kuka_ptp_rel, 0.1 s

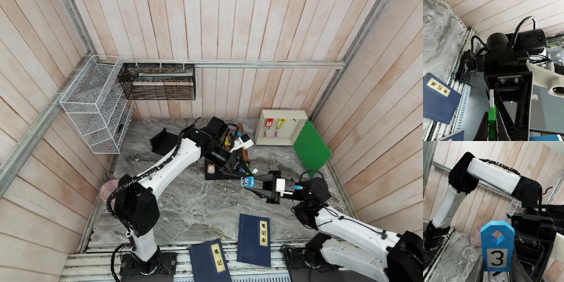R joints 32 60 21 60 -51 -7, 171 -47 316, 9 97 23, 91 -18 38, 30. L joints -37 103 96 -60 70 -7, 207 -51 302, -47 -83 -31, -41 -11 90, 5. Camera -106 90 878, 62 -3 -78, -4 -100 1

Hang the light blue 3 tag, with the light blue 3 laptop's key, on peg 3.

R: PTP_REL {A1 -0.01, A2 0.03, A3 0.00, A4 0.07, A5 -0.03, A6 0.01}
R: GRIP(0.1)
L: PTP_REL {A1 -0.03, A2 0.07, A3 0.16, A4 -0.08, A5 -0.01, A6 0.12}
L: GRIP(0.0)
